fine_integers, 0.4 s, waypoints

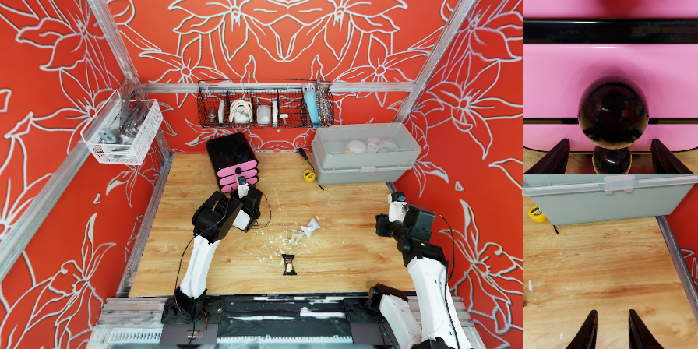R 265 -363 162, 76 -8 -64, -10 -99 1, 31. L 497 174 36, 91 35 -23, 36 -93 0, 72. Camera -122 69 874, 64 0 -77, 0 -100 -1
26452,-36278,16178,27994,-1406,13044,3085,49749,17379,3588,-22563,-4224,-17904,7156

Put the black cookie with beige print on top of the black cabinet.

26397,-36272,16091,27994,-1410,13062,3010,43028,14704,6125,-23492,-4695,-17932,7252
